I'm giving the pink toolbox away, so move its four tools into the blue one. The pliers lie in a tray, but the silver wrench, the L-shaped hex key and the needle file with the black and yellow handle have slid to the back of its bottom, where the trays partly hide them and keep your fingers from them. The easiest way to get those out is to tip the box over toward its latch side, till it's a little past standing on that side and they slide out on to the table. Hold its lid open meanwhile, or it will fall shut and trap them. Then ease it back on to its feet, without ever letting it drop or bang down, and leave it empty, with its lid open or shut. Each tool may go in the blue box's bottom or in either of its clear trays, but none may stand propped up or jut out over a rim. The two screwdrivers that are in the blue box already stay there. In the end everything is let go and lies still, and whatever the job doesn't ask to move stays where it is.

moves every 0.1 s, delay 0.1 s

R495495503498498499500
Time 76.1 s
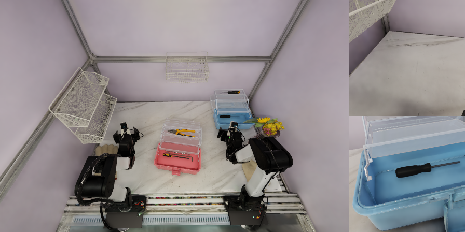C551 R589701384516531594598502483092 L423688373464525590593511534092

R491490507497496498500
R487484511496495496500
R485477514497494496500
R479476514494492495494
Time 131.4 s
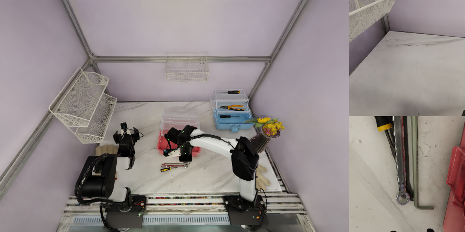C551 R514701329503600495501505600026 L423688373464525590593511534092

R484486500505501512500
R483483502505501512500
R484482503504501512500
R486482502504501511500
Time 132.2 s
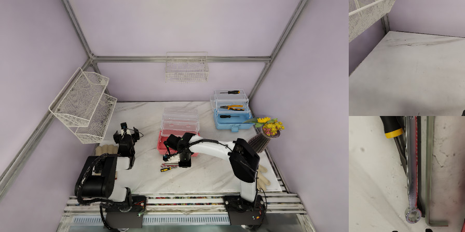C551 R513707325502600497501503600024 L423688373464525590593511534092

R486476505503501511500
R487476505503501511500
R487475505503500511500
R487475505503500511500
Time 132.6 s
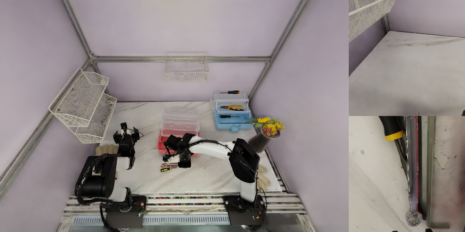C551 R513708325501600498501502600024 L423688373464525590593511534092

R487474505503500511500
R488476504502500510500
R491483503501500507500
R493492502500500504500
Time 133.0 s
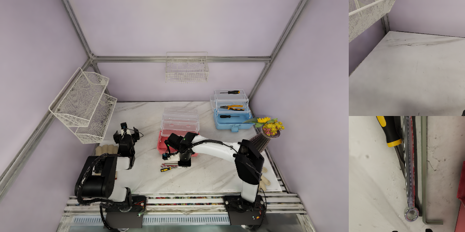C551 R511703326495600500501500600024 L423688373464525590593511534092

R496497502
R498499501
hold
hold
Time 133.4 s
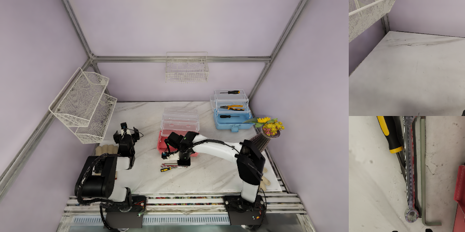C551 R510701326492600500501500600024 L423688373464525590593511534092

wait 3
R501507501
R501513501
R502521501
R504529500
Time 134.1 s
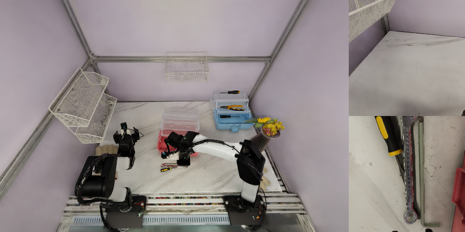C551 R509702326491600501501499600024 L423688373464525590593511534092

R506535499499499497500
R505536499499499497500
R505530499499499497500
R505528499
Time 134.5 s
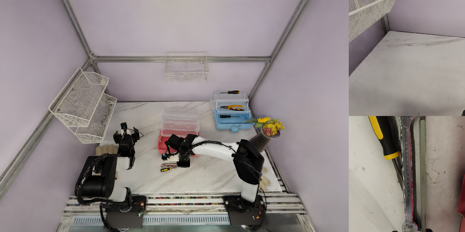C551 R509708326490600501501499600024 L423688373464525590593511534092

R505526500
R506527499498499497500
R507526498498500497500
R507524497498500497500
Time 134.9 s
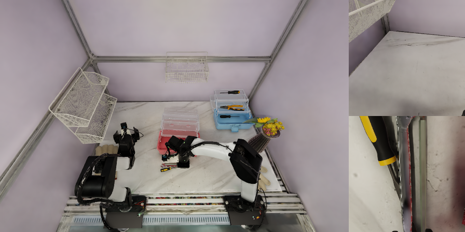C551 R509711327489599502501498600024 L423688373464525590593511534092

R507523497498500497500
R507523497498499497500
R508524496498499496500
R508521496497499496500
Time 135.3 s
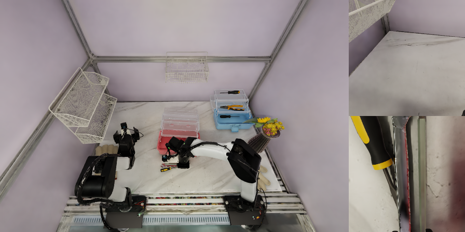C551 R509714327489599502501498600024 L423688373464525590593511534092

R508518496497500496500
R508516495498500496500
R508515495498500496500
R508514495498500496500
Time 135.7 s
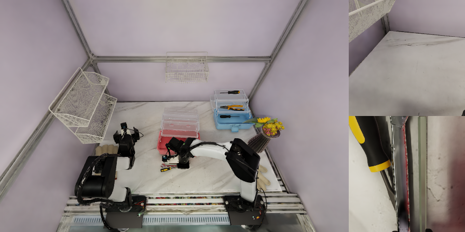C551 R509716328489599502500498600024 L423688373464525590593511534092

R509514495497500496500
R508513495498500496500
R505508497
R504506497
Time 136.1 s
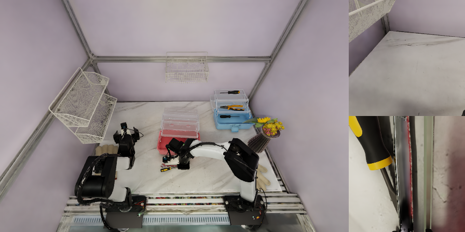C551 R510718327491600501500499600024 L423688373464525590593511534092

R504506498
R504506498
R504506498
R504506498
R504506498
R504506498
R504505498
R504506498
R504506498
R504507497
R504509496
R504510496
R505510496
R505510496
R505510496
R505510496499500498494
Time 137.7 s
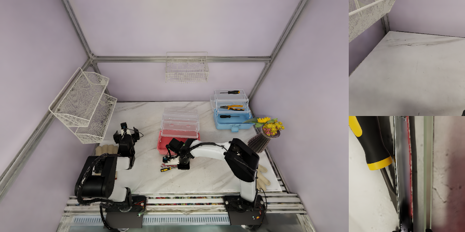C551 R510718327490600501500499600024 L423688373464525590593511534092

R505510496499500498494
R505510496498500498488
R505510494497500497489
R506510493496500497491
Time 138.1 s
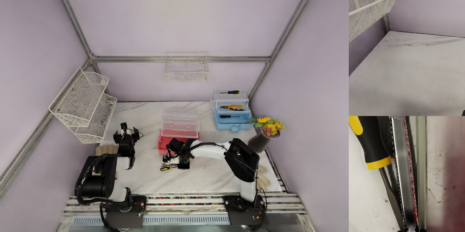C551 R510718328490599503501497600012 L423688373464525590593511534092

R506511492497500497494
R506511493497500497495
R506511493497500497495
R506504493497500497504
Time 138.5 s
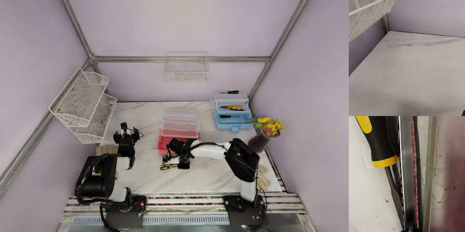C551 R510718328489599503501497600009 L423688373464525590593511534092

R506498493497500497500
R506490493497500497500
R505481494497500497500
R505475494497500497500
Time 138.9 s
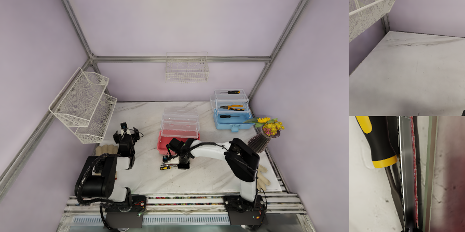C551 R510718328490599502501498600009 L423688373464525590593511534092

R502470495
R498473498
R495476500501500503500
R494478501502500504500
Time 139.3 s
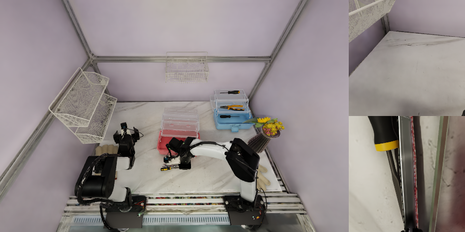C551 R513716326496600498501502600009 L423688373464525590593511534092

R492479502502500505500
R491479503502500505500
R491479503503500505500
R491480503503500505500
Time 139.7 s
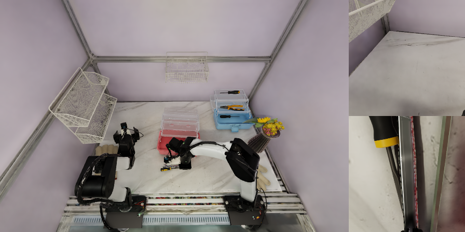C551 R513715325496600498501502600009 L423688373464525590593511534092

R493484502502500504500
R495491501
hold
R501503499
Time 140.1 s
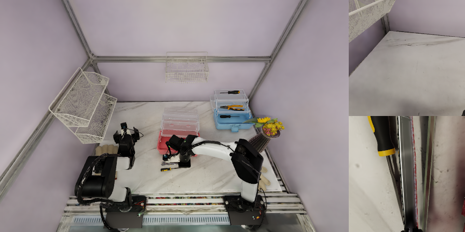C551 R511710327492600501500500600009 L423688373464525590593511534092

R501503499
R501503499
R500503499
R500503499
R501503500
R501503500
R501503500
R501503500
R502496500500502500500
R502489501500505500500
R504475501500509501500
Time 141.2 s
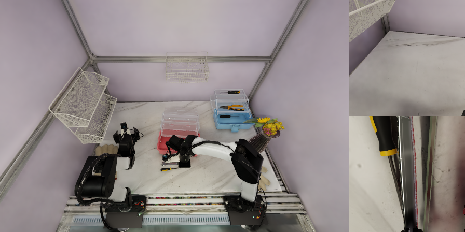C551 R511710326492600500501500600009 L423688373464525590593511534092

R504462503501512502500
R504450504502514503500
R505444505503516504500
R512446506502519503500
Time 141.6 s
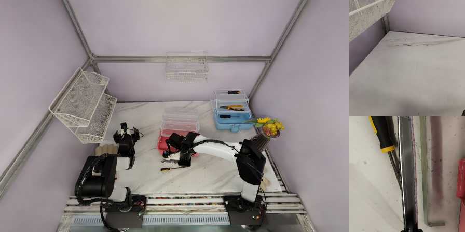C551 R511701326491600501511500599009 L423688373464525590593511534092

R519450507502522501500
R526459511501525500500
R529464513501527500500
R532472516502528500500
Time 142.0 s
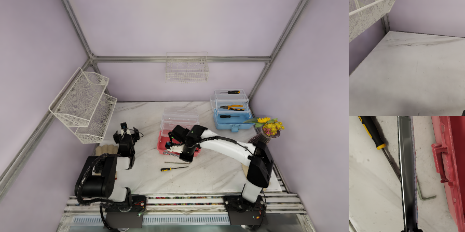C551 R514688328489599503531501595009 L423688373464525590593511534092

R533476517502528500500
R534480519503528501500
R535483519503528501500
R535487519503528500500
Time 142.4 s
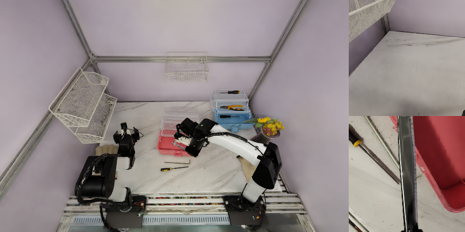C551 R523683333489599505556502583009 L423688373464525590593511534092

R536490518502527499500
R535492519502527499500
R535493519502527499500
R535493520503527500500
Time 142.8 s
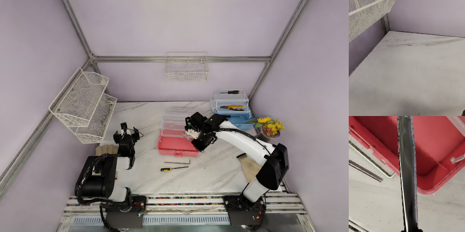C551 R533680339491599507577503564009 L423688373464525590593511534092

R534492521503527500500
R533493522504527500500
R532493523504527500500
R531493525504527500500
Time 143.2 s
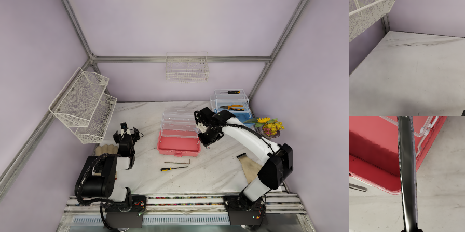C551 R543680345492599509591504541009 L423688373464525590593511534092

R530493527505527500500
R528493530505527500500
R526493533506527500500
R525495536506527500500
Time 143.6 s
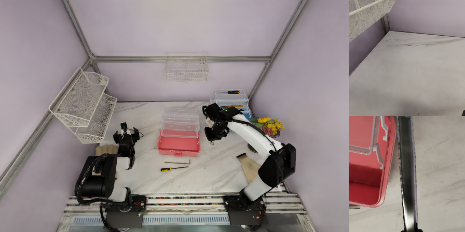C551 R551679351493599511599505515009 L423688373464525590593511534092

R526499536505527500500
R526500537505527500500
R526499538505527500500
R525498539506527500500
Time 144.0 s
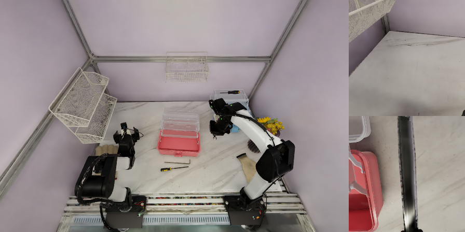C551 R559679360495599514599507488009 L423688373464525590593511534092

R526499538506527500500
R526500537506527500500
R527500537506528500500
R527501538506528500500
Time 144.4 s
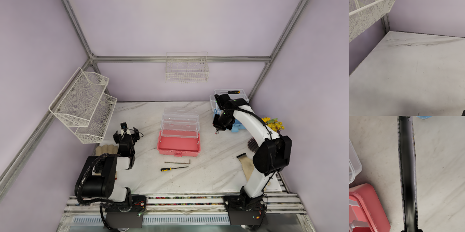C551 R565679369497599516592509462009 L423688373464525590593511534092

R528501538506528501500
R528503537506528501500
R528503537506528501500
R527504536506528502500
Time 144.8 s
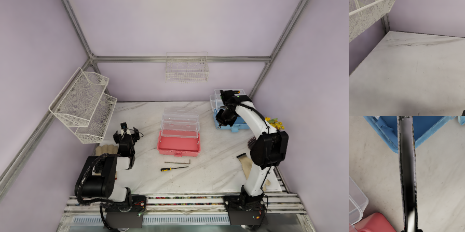C551 R572681379498598519578513439009 L423688373464525590593511534092

R527505537507528502500
R528506536507528502500
R528507536507527503500
R527507537508527503500
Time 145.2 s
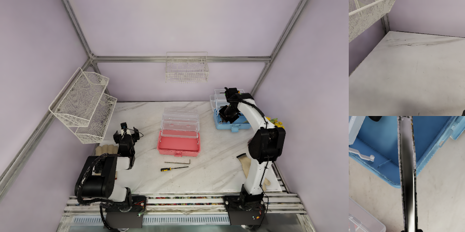C551 R578683387499598522561518423009 L423688373464525590593511534092

R527508536508527504500
R526508536508527504500
R525507535508526504500
R519504528507520503500
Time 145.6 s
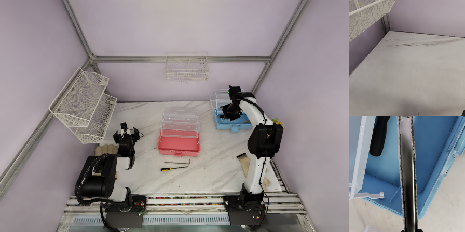C551 R586687396501597526535524410009 L423688373464525590593511534092

R517503525506517503500
R515502522506515502500
R516502522506514502500
R515504519505512501500
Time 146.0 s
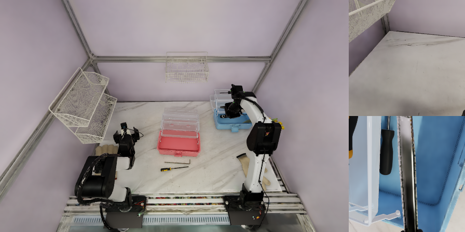C551 R590688402501596529519529406009 L423688373464525590593511534092

R514503516504510500500
R513502516504509500500
R512501515504508499500
R513501516504508499500
